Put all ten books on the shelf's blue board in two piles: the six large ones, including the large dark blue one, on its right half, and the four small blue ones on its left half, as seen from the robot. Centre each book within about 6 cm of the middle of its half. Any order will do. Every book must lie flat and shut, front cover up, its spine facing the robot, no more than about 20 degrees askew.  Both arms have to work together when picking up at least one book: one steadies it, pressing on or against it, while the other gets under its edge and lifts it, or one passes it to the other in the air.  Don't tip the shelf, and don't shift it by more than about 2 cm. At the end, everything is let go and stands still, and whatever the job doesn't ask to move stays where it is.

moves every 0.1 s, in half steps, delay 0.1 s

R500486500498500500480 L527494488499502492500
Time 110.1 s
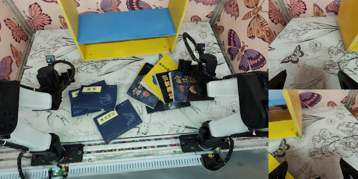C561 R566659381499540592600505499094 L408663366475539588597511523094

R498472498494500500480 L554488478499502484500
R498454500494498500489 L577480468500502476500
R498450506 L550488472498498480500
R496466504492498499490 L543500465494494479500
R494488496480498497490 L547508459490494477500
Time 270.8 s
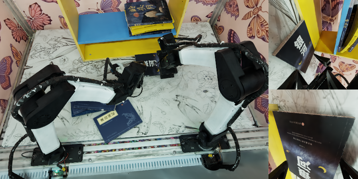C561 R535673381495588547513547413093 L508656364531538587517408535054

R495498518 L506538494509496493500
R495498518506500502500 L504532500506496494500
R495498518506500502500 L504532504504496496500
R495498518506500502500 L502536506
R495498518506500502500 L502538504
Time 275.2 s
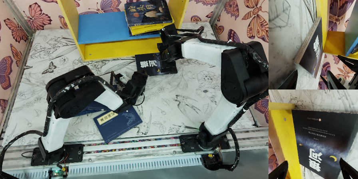C561 R534664384494587549512549414093 L511669365531534589514406532054

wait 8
R501512480502502498500
R505520464
R507524454502504498500
R501518460
R496518480504504502500
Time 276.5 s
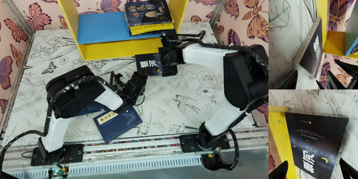C561 R536667379496587549513549414093 L511669365531534589514406532054

R497522492
R496526496
R496528496
R496528496
R496534494
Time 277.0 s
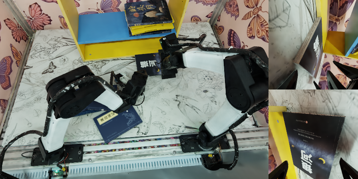C561 R536668378496585553512553416093 L511669365531534589514406532054

R496538494
R498542494494502500500
R499538492494502500500
R499532490494502500500
R499528490494502500500
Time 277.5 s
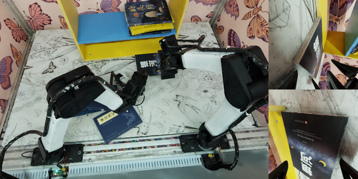C561 R535669379495584553511553416093 L511669365531534589514406532054

R501528488492502499500
R501528488492502499500
R501526488494502500500
R499516492
R496506496
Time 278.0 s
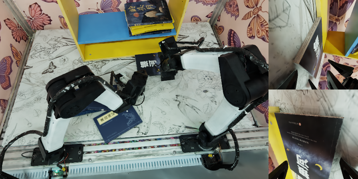C561 R536672378496586552511552415093 L511669365531534589514406532054

R498504496
R500506496
R500504496
R500504496
R500504496
R500504496
R500504496
R500504496
R500504496
R498504504
R497504514
R497504520
R496504524
R498504524
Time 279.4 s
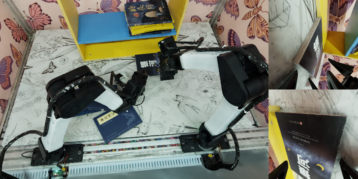C561 R535672380496585552510552415093 L511669365531534589514406532054

R498504522
R498504524
R498504526
R498504524
R498504524
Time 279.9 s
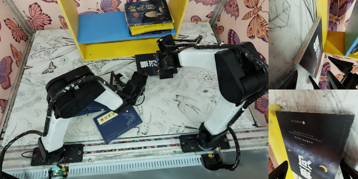C561 R534673381497586550511550414093 L511669365531534589514406532054

R498502524
R498502524
R498502524
R498502524
R498502524
R498502524
R498502524
R498502524
R498502524
R498502524
R498502524
R498496524 L500502502
R498490524 L500500504
R498482524
R498472524
R498472524
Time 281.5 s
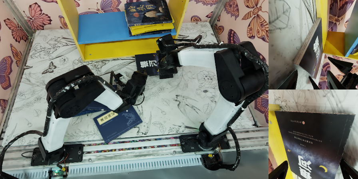C561 R534673381497587549511549414093 L510669366530534589514406532054

R498464524
R498458524
R498454526506498502500
R498450526506498502500
R498446526508498503500
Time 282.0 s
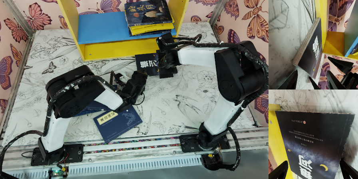C561 R534672381498588548511548413093 L511669366530534589513406531054

R498444526508498503500
R498446526510498505500
R500450526510498505500
R500452526510498505500
R498452526512500505500
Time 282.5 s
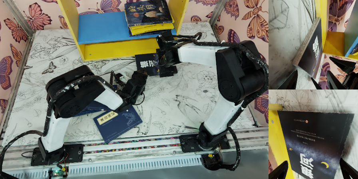C561 R534670381498588547512547412093 L511669366530534589513406532054

R498452526512500505500
R498454526512500505500
R498456524512500505500
R499468514508498503500
R500488502
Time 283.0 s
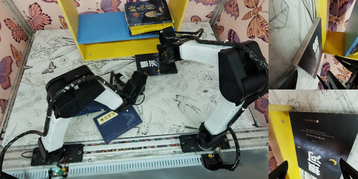C561 R534665385496586551511551415093 L511669366530534589513406532054

hold
R500504496
R500504496
R500504496
R500504496
R500504496
R500504496
R500504498
R500504498
R500504498
R504514478486500499500
R505524462474500496500
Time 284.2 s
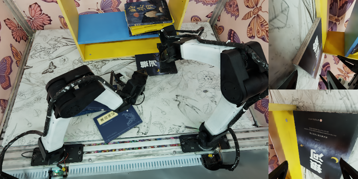C561 R534664384496586550512550414093 L511669366531534589514406532054

R505528456470502496500
R504532470476502496500
R501540482480502497500
R501546488482502497500
R498542494486502499500
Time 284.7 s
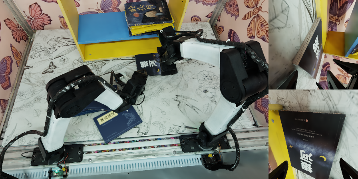C561 R535668379497592540513540409093 L511669366531534589514406532054

R498532498490502499500
R500528502494504500500
R500528506
R499530508
R499528510
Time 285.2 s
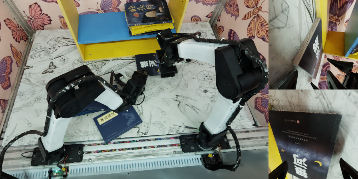C561 R535672378498593536514536408093 L511669366531534589514406532054

R499524510
R499518508
R500516506
R500516504
R500516504
